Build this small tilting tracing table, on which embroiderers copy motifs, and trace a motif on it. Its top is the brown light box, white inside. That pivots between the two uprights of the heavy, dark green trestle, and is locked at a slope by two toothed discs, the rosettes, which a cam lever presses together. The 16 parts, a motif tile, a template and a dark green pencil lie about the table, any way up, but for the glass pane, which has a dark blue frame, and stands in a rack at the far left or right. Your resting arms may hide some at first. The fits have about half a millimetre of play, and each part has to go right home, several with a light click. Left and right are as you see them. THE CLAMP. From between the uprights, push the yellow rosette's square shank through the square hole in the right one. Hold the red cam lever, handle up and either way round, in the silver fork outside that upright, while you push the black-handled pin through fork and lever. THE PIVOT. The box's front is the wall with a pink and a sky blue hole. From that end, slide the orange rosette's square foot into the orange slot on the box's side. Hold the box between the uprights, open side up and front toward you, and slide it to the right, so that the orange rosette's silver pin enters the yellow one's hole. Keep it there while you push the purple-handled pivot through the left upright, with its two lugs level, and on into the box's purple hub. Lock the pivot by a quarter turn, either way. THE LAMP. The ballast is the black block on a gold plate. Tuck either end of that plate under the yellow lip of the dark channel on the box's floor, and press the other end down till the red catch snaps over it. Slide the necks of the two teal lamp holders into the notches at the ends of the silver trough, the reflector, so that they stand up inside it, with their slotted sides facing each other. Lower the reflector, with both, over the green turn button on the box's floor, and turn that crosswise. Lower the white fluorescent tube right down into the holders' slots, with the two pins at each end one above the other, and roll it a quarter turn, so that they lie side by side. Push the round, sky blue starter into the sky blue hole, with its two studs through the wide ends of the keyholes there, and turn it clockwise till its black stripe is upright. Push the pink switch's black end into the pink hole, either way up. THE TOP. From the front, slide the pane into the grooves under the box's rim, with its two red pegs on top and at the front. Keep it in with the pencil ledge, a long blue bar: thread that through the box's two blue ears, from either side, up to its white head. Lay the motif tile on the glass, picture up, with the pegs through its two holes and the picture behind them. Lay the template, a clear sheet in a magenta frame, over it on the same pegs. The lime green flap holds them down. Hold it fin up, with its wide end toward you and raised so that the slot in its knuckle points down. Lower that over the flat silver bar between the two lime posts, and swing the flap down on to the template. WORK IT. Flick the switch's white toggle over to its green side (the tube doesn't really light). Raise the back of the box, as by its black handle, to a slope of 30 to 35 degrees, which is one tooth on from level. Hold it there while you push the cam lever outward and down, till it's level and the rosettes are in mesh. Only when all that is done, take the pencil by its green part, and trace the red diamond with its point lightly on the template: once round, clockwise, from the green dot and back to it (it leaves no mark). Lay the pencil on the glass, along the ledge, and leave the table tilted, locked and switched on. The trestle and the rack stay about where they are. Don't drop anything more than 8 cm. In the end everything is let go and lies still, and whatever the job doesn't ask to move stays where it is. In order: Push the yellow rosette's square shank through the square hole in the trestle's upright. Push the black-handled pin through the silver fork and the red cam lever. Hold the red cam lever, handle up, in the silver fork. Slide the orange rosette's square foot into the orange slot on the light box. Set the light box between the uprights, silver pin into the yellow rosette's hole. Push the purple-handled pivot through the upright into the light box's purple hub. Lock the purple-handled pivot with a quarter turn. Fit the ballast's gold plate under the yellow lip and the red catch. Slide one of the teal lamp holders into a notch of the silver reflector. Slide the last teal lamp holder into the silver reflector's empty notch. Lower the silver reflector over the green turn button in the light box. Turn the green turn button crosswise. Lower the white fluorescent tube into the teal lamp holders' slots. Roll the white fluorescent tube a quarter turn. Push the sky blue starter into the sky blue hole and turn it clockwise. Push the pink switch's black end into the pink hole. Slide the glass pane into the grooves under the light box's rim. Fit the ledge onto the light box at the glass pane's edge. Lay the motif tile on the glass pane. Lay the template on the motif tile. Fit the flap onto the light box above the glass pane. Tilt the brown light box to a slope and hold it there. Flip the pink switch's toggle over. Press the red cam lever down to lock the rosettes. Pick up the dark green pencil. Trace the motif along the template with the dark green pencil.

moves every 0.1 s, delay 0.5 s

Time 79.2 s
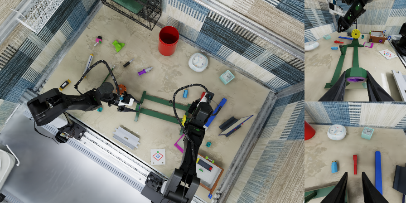C580 R563774299535567566588500453034 L482772291592528472472499404042

L480500513
L484500513501497501490
L486501513501496501490
L488500514501496501490
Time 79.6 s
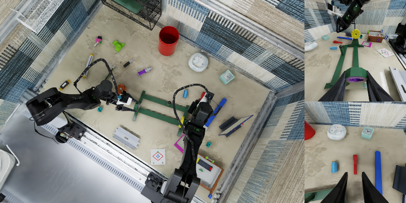C580 R563774299535567566588500453034 L479772291591527469468498405042

L488500515501495501490
L487500515501495501490
L487500516501494501490
L489500515501494501490
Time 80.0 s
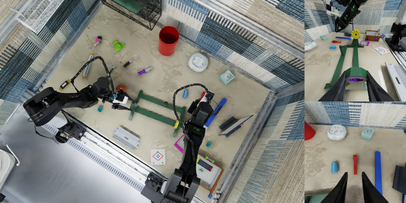C580 R563773299535567566588500453034 L475772292590526465464498407042

L491500515501494502490
L493500515501493502490
L494500514501493502490
L495500514501493502490
